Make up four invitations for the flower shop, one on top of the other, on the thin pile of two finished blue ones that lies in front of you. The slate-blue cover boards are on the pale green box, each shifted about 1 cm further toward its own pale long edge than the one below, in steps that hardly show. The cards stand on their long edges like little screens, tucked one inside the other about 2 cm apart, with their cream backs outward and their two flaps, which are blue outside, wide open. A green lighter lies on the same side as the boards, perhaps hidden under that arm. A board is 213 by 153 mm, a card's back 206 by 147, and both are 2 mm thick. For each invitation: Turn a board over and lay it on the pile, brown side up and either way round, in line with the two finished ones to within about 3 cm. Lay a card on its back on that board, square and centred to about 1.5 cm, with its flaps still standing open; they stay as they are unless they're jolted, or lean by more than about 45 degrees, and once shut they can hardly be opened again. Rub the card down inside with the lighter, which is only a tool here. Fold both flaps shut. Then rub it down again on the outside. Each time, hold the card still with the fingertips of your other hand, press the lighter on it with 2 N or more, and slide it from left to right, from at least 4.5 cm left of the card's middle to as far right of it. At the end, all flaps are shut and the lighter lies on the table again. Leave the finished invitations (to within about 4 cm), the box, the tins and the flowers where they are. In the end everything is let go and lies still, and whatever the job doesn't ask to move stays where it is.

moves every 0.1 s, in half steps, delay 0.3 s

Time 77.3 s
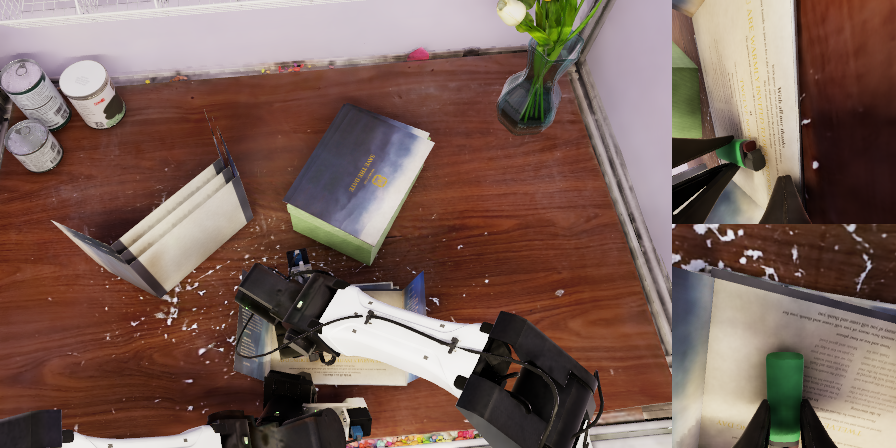C564 R484711303493598517598503522023 L481712288520572567492569428000

R594496506502504470490 L419568455471506542500
R594496506502504472490 L419568455471506542500
R596496506500506472490 L419568455471506542500
R596496506500506472490 L419568455473506542500
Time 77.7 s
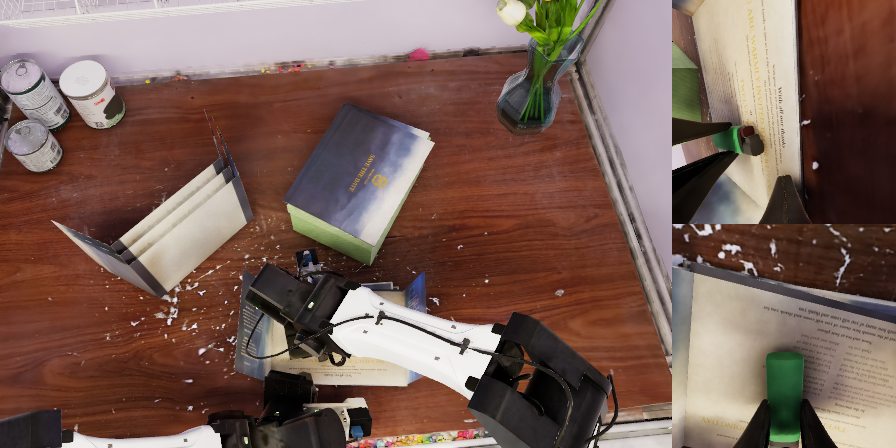C564 R487711303493598518598503522023 L481712288520572567492569428000

R594496506502506472490 L419568455473506542500
R596496506502508472490 L416568457473506542500
R596496506500508472490 L416568457473506542500
R594496506500506472490 L416568457473506542500
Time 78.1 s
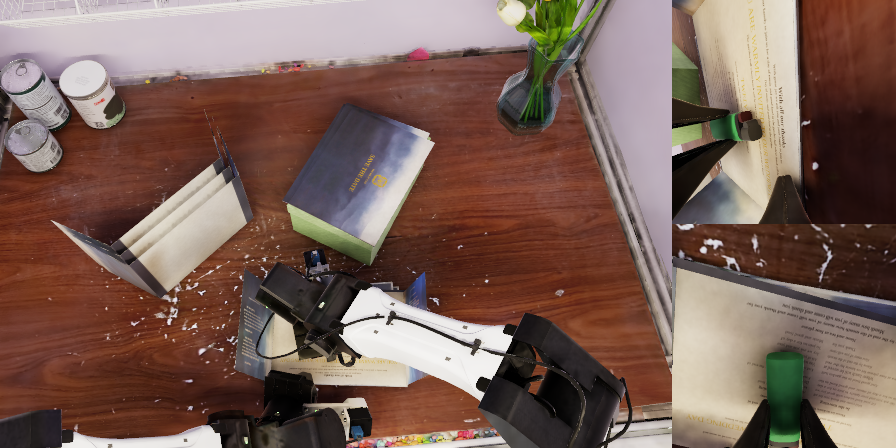C564 R490711303493598518598503522023 L481712288520572567492569428000

R594496506502506472490 L416568457473506542500
R596496504502508472490 L416568457473506542500
R596494506502508472490 L416568457473506542500
R594496506500508472490 L416568457473506542500
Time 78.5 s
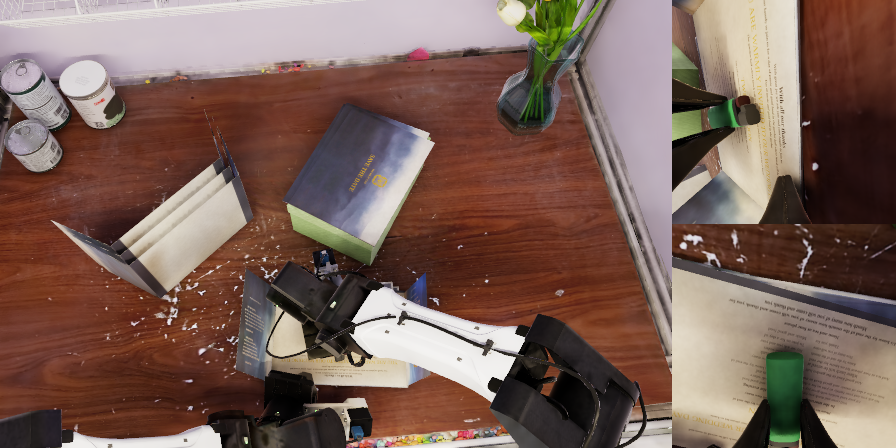C564 R493711303494598518598503522023 L481712288521572566492569428000

R592494505500508472490 L416568457473506542500
R592494503500508474490 L416568457473506542500
R594494504502510474490 L414568457473506542500
R594494504502512474490 L414568457473506542500
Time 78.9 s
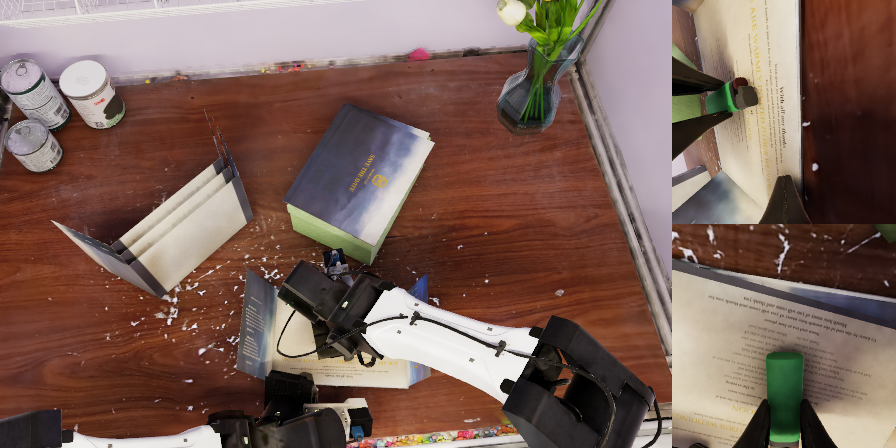C564 R497711303494598518598502521023 L481712288521572566492569428000

R590494505502512474490 L414568457473504542500
R588494505502510474490 L414568457473504544500
R590494503501508476490 L414568457473504544500
R592494503502508474490 L414568457473504544500
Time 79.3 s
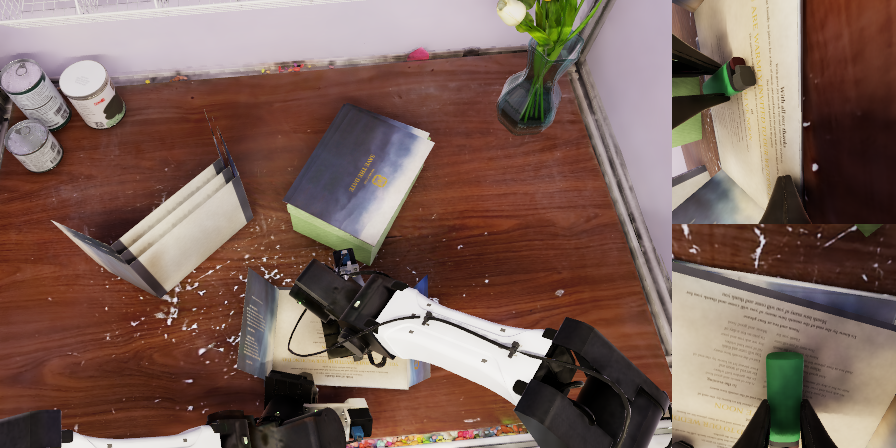C564 R501711303495598518598502520023 L481712288521572566492569428000

R590494503502508474490 L414568457473504542500
R586494503502508474490 L414568457473504542500
R588494503501508476490 L414568457473504542500
R590494503502508474490 L414568457473504542500
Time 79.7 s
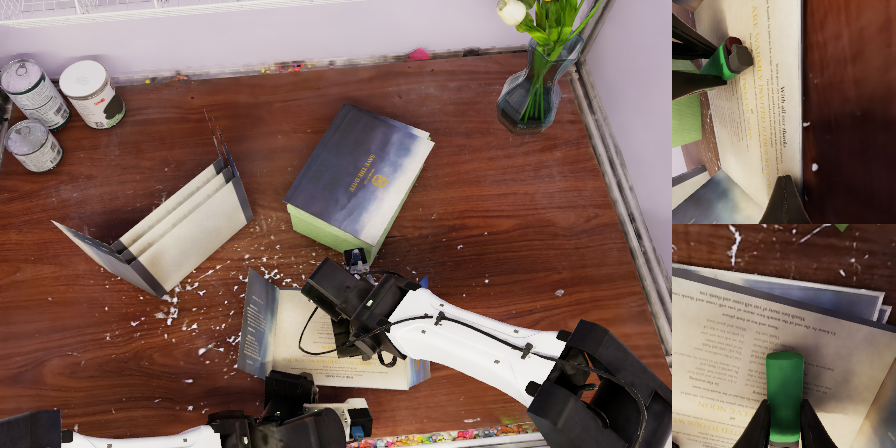C564 R504711303495598518598502519023 L481712288521572566492569428000

R588494503502508474490 L414568457473504542500
R580494503500508474490 L414570457473504544500
R574494502499508476490 L414568457473504544500
R546496501499508484490 L430554466480502535500
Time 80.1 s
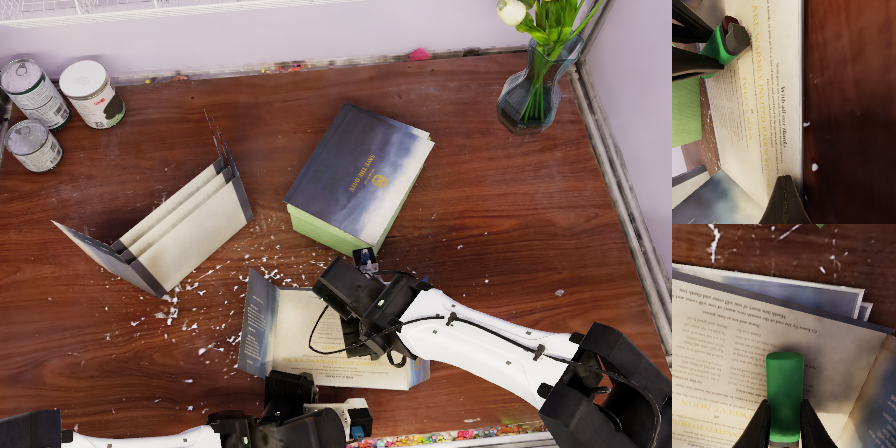C564 R507711304495598518598501519023 L481712288521572566492569428000

R524498499498508492490 L441544474484502529500
R510500501498508498490 L449534481488500525500
R506502500498508500490 L451534481489500523500
R506502500498508498490 L457530485491498521500
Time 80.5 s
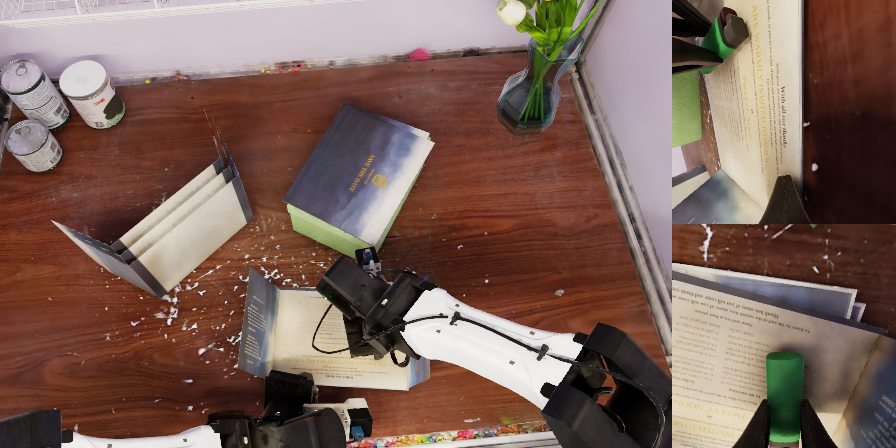C564 R508711304495598518598501519023 L481712288521572566492569428000

R506500500498508498490 L463524490495498518500
R508500502498508498490 L466518494497498516500
R508500502498508498490 L470514496497496514500
R508500502498508498490 L474512498499496512500
R508500502498508498490 L478508501501496510500
R508500502498508498490 L482504503502496508500
R508500502498508498490 L486502505504496506500
R508500502498508498490 L486502505504496506500
R508500502498508498490 L486502505502496506500
R508500502498508498490 L486502503502496506500
R508500502498508498490 L486502503502496506500
R508500502498508498490 L486502503502496506500
R508500502498508498490 L486502503502496506500
R508500502498508498490 L486502503502496506500
R508500500498508498490 L486502503502496506500
R491492515504506504490 L500500498500498500500
R476484533511502511490 L513500491496502494500
R465480544513498513490 L517498489494504492500
R457476554517492515490 L519498489494504492500
R450476559517486513490 L515498491494504492500
R448478561517482515490 L513498491494504492500
R448478561515478513490 L512498493494504492500
R450478561515478513490 L513498491492504492500
R457478554515484513490 L513500491492506494500
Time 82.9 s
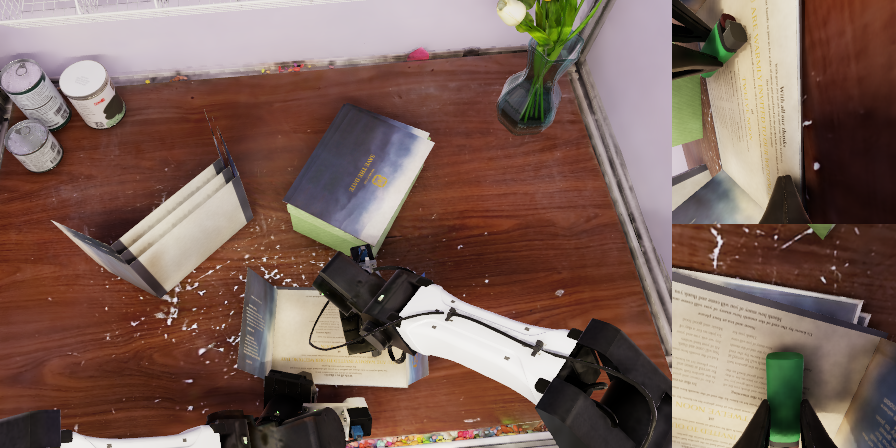C564 R507711305495598518597501523023 L481712288521572567492569428000

R465478546513490513490 L515500489494506494500
R472478538513496513490 L515500489494506494500
R472478538513496513490 L515500489494506494500
R480484529510496509490 L511500491494506496500
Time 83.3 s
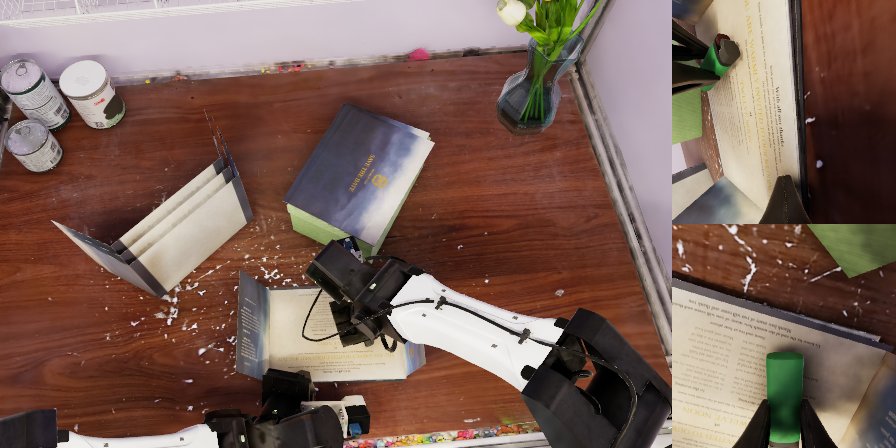C564 R503711309493598519595501532023 L481712288521572567493569428000

R487488521508496506490 L507500490496506498500
R491490515506496504490 L504500492496504498500
R495492512504496502490 L502502492
R498496508502496500490 L500500494498504500500
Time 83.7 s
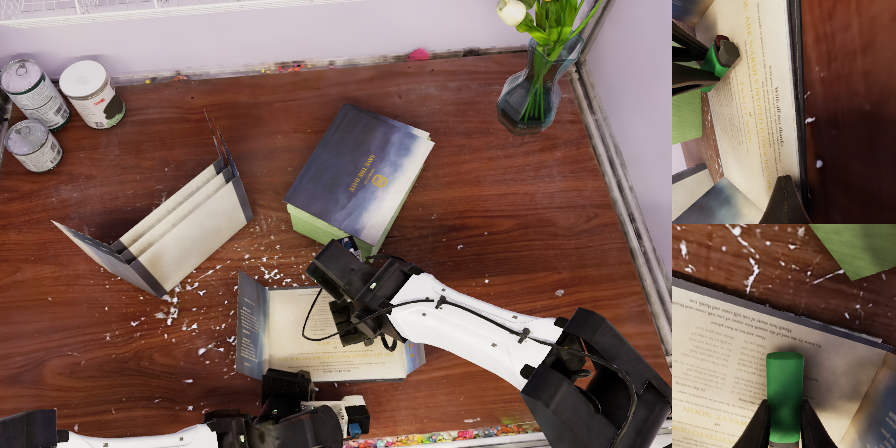C564 R503711309492598518594501533023 L480712288521572567493569428000

R502498504500496500490 L500502496
R506500500498496498490 L498500496498502502500
R510502497498496496490 L496500498
R508502496498496496490 L496500498
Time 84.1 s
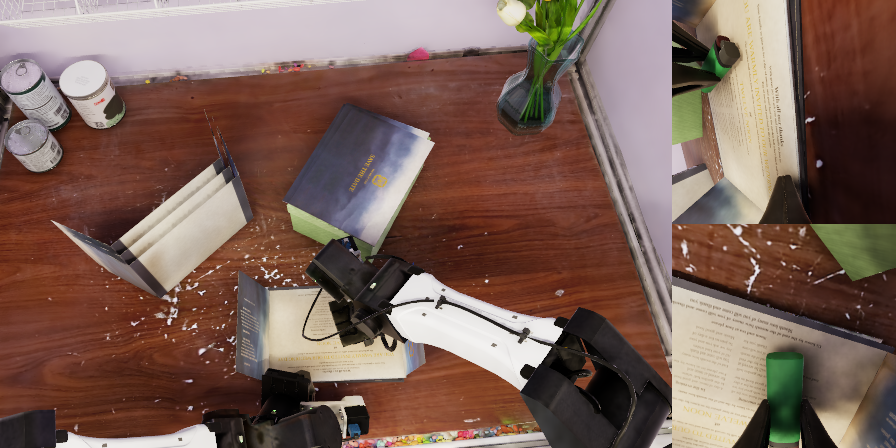C564 R503711309492598518594501533023 L480712288521571567493569428000

R508502498 L496502498
R508502500 L496502498
R508502500 L496500498
R510502501 L496500498
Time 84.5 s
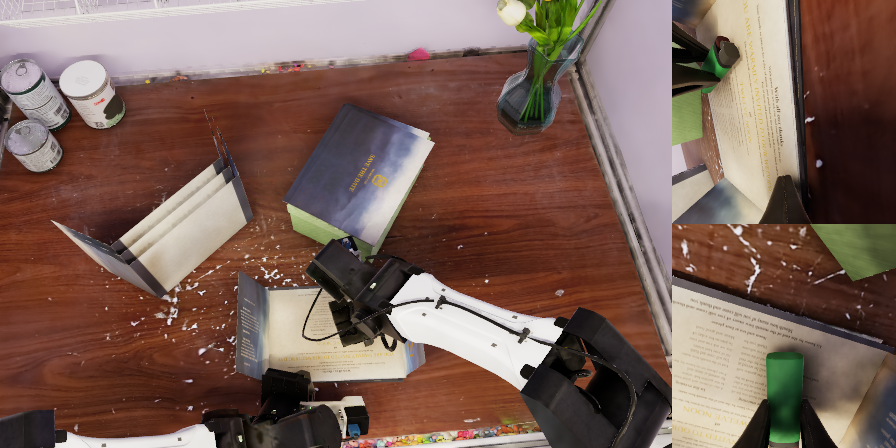C564 R503711309492598518594501533023 L480712288522571567493569428000

R508502498 L496500498
R508502498 L496500498
R508502498 L496502498
R508502498 L496502498
R508502498 L496502498
R508502498 L496502498
R508502498 L496502498
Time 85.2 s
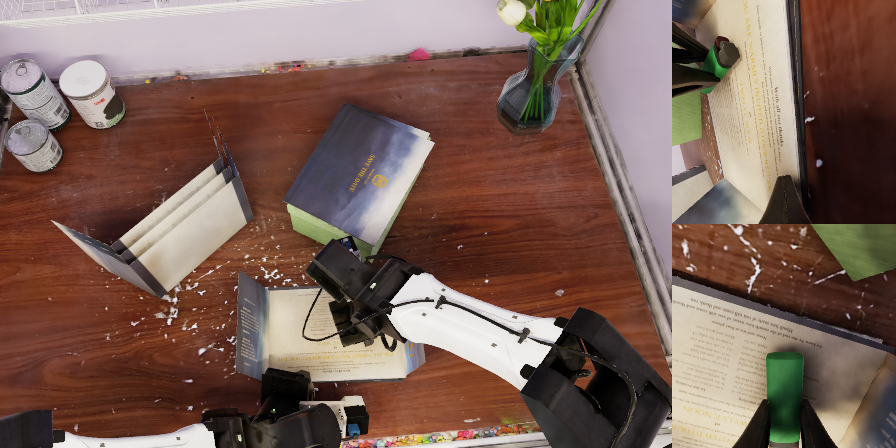C564 R503711309492598518594501534023 L480712288522572566493569428000

R508502498
R508502498
R508502500
R508502500
R508502498 L522482503505500490500
R508502498 L545462511507500476500
R508502498 L547460513507500476500
R510502501 L559442514513504479500
R510502501 L569422514517510483500
R508502500 L563394516517510485500
R508502498 L557368521519508485500
R508502498 L547370525517504483500
R508502498 L525376524515498485500
R508502498 L501384524511492487500
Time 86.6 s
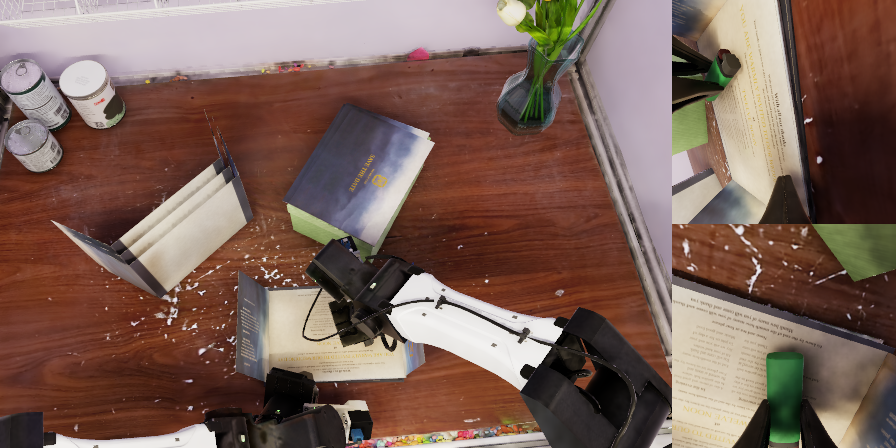C564 R503711309492598518594501534023 L482708288522572565486569429000

R508502498 L491382523509488486500
R508502498 L482378529507486482500
R508502498 L474384529507484480500
R508502498 L464392528505482482500
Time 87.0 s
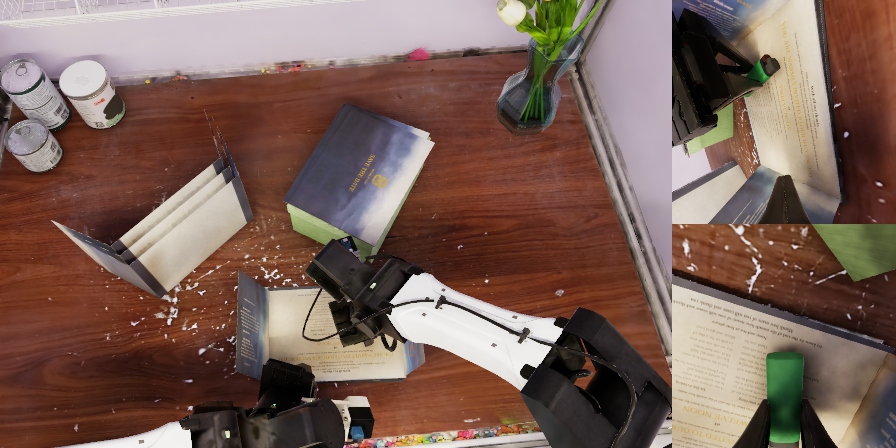C564 R503711309492598518594501534023 L481696288522572566483569429000

R508502500 L483412523507486480500
R510502501 L478426527509488481500
R508502500 L466438528509488479500
R508502498 L450438535511486479500
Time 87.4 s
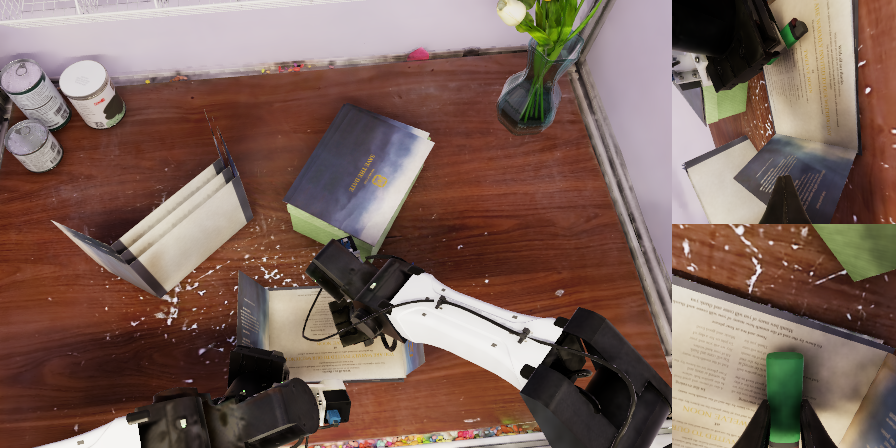C564 R503711309492598518594501534023 L472685290516574566487568428000

R508502498 L470446528513492479500
R508502498 L476474531515494483500
R508502498 L478496537517496485500
R508502498 L486492539517496483500
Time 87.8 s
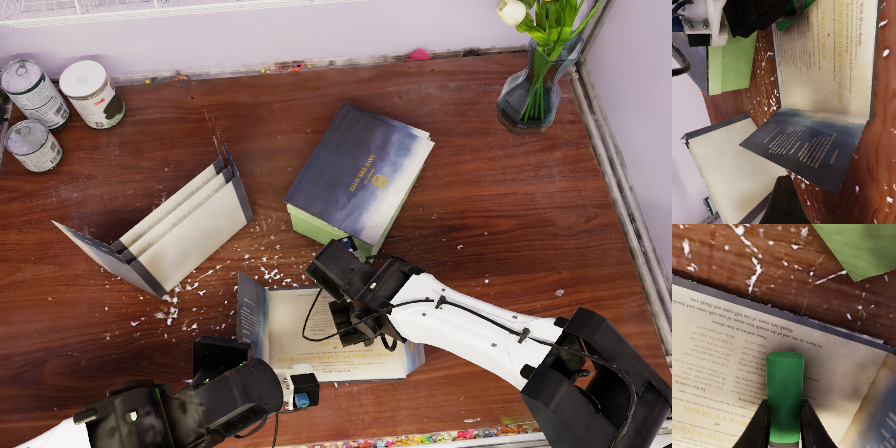C564 R503711309492598518594501534023 L461680292512574566493567426000

R510502501 L528488542523500477500
R510502501 L567488546530506472500
R508502498 L600488544530510472500
R508502498 L622474543530512470500
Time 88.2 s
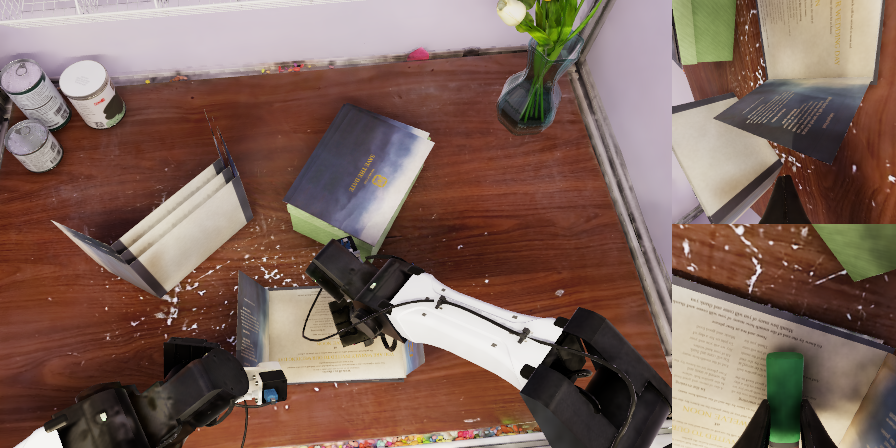C564 R503711309492598518594501534023 L451687292506576564493565424000

R508502498 L620452543532508468500
R504492506502498500490 L624446541532506464500
R499484512504500502490 L628440540532506462500
R497482514506500502490 L618440537528504462500
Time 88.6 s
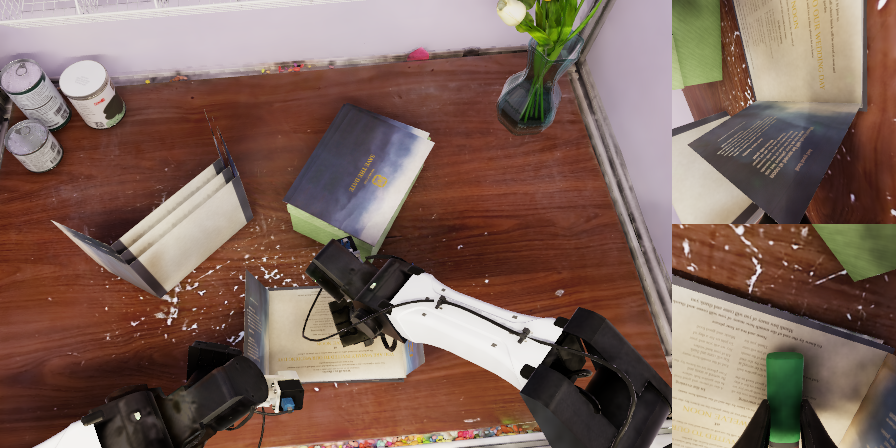C564 R503711309492598518594501534023 L458695293510576564485565425000

R493462516508500504490 L620446533526504459500
R489440517512500507490 L626450532527504458500
R489440517510500509490 L612448531524502459500
R489412515512502509490 L609450526522500461500
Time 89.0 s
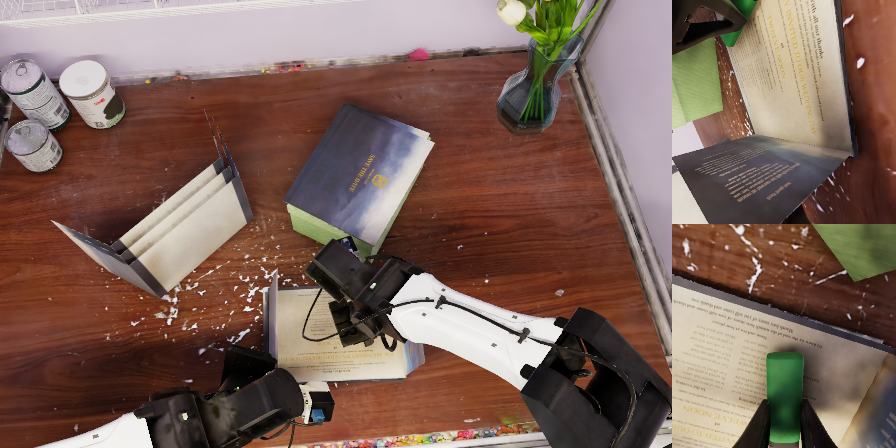C564 R503711309492598518594501534023 L468699292514575565478566428000

R489382515513502511490 L607448524522498459500
R487372515515502513490 L605452520520498459500
R491358512515504513490 L597456518518496461500
R498362504513504511490 L591452517518492459500
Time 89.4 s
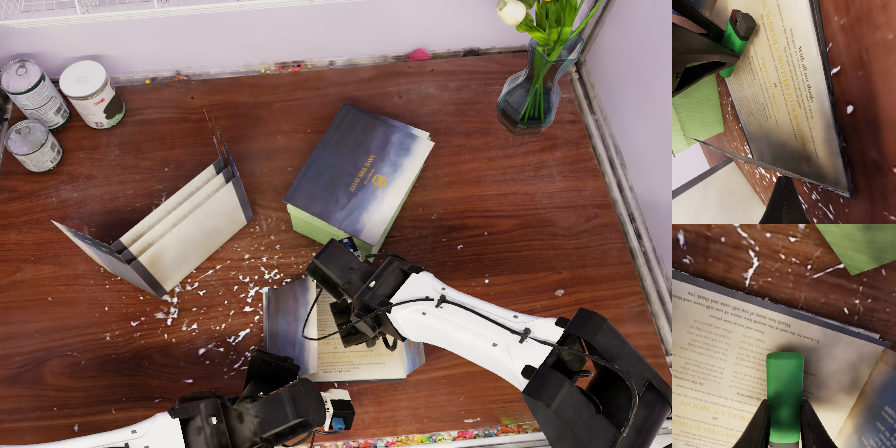C564 R504709308494598517594500534023 L476703292519574565475567430000

R504362498512502507490 L591454515518492461500
R504388498510504507490 L583448521518492461500
R524390495510504505490 L577450523516490461500
R540390494510504505490 L575452524516490461500
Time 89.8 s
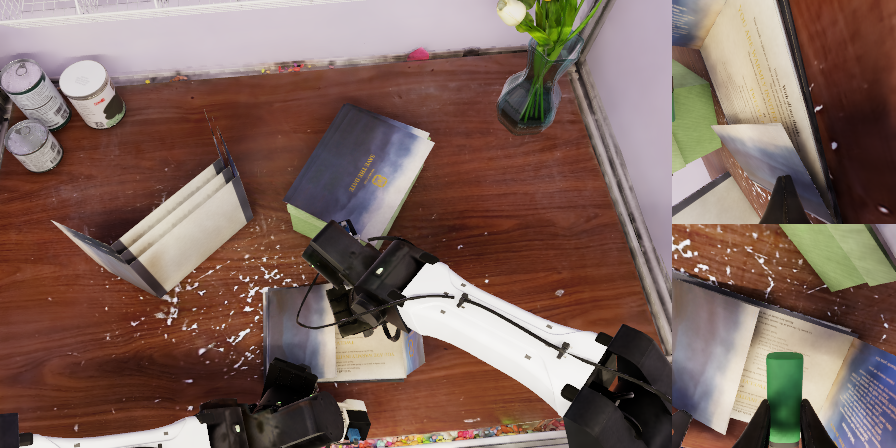C564 R502696309491598519594502535023 L482707289521574564474568431000

R546388495512504505490 L573458520516490463500
R562394500514504507490 L571460522516492463500
R580412503512504507490 L567458524516492463500
R590428501510504505490 L563458526516492463500
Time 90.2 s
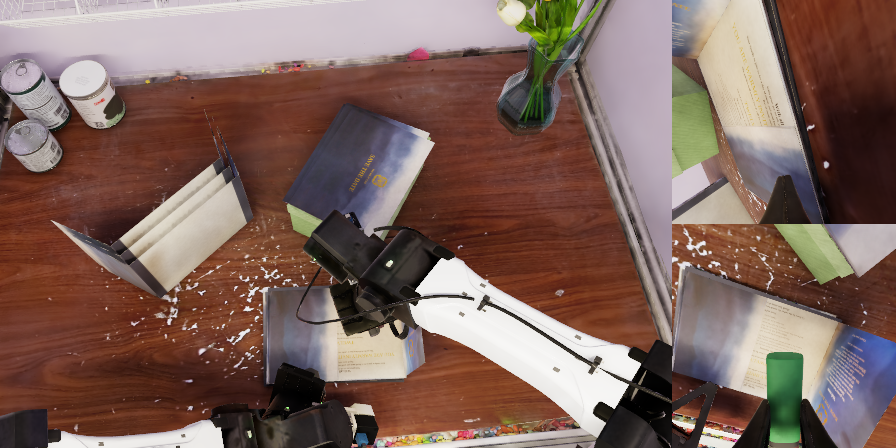C564 R505686306492598518594501535023 L484709288522573565474568432000

R596452498508500502490 L553464523514492469500
R593470493506498500490 L545470521514492473500
R593480493506496500490 L539476520511492477500
R562476498508496502490 L541472520514492475500
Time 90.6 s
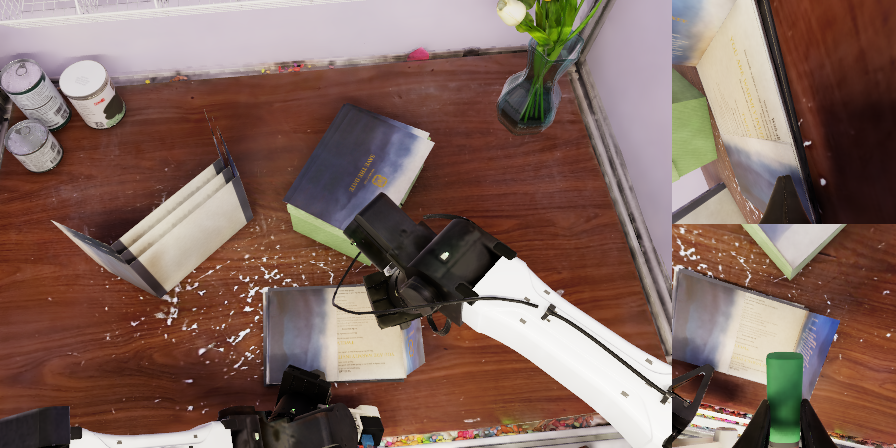C564 R516678307491598520595502532023 L486711288523572565476569432000

R548494501510496505490 L527480516511492483500
R542514502508496504490 L511494511507494490500
R532512506510496505490 L510494509506494492500
R499514516512498507490 L502502506504494496500
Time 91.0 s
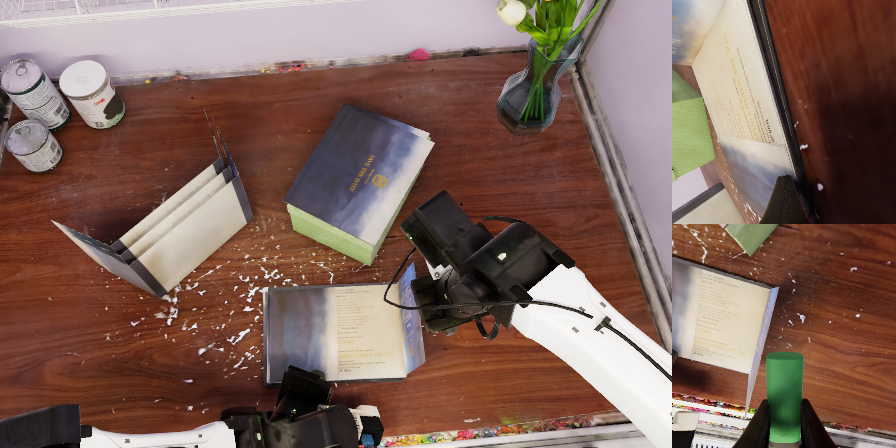C564 R530679305495598517595499531023 L486712289523572566476570432000

R460514526515498511490 L494508506502494502500
R452516525513498511490 L494510504
R432510526511502511490 L494510504
R418496529511504511490 L496510502
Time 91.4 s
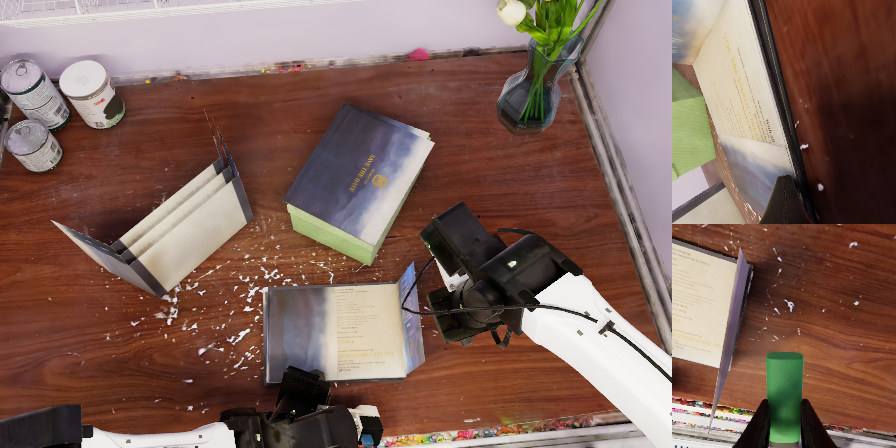C564 R535687303497599514594498533023 L486712289523571566476570433000

R422482529513506511490 L496510504
R414470537515508513490 L496510502
R412464539515508515490 L496510502
R428464536515508513490 L498510502
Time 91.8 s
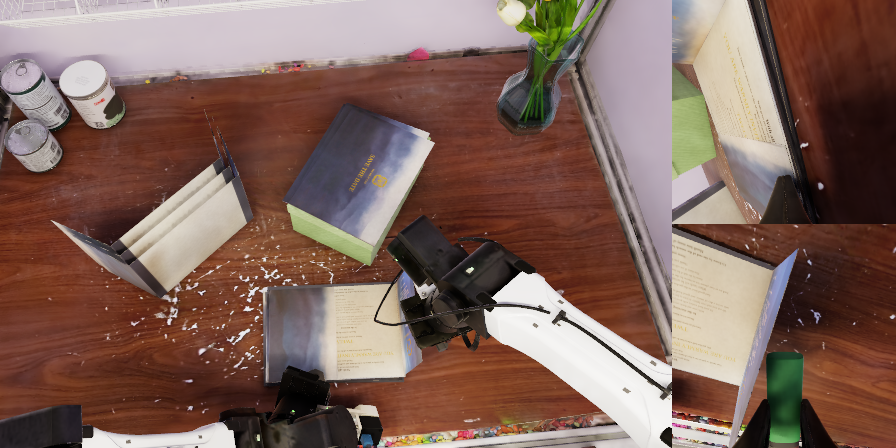C564 R527694303497599511593498537023 L485712289522571567476570433000

R426478532513508513490 L498510502
R426488532513510511490 L498508502
R438484530513508511490 L498508502
R430486530515510511490 L498508502
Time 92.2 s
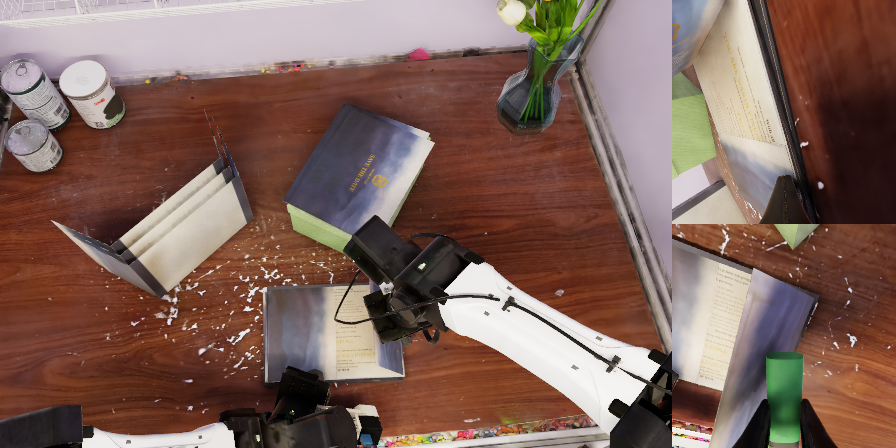C564 R515696305495599512593500537023 L485712289522571567476570433000

R422486531517512513490 L498508502
R426480532517512513490 L498508502
R418476527519514513490 L498508502
R414468525521518515490 L498510502
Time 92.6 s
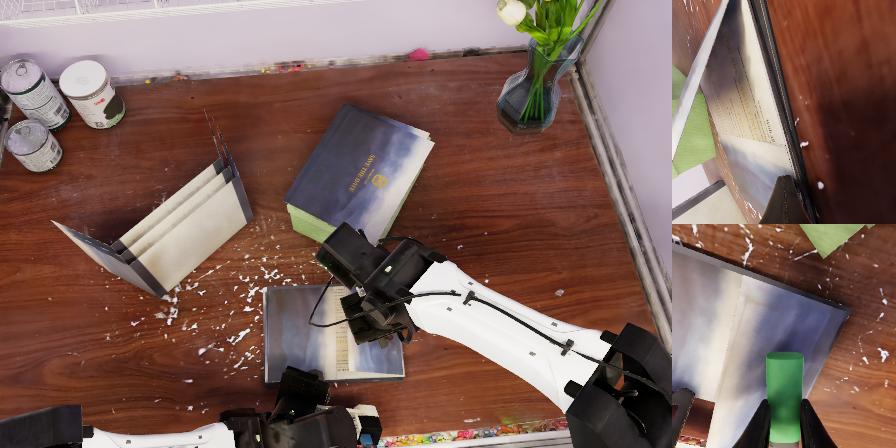C564 R507700305495599511594500535023 L485712289522571567476570433000

R400462524525520516490 L498508502
R422462523521518513490 L498508502
R424462524521520513490 L498508502
R422462523521524513490 L498510502
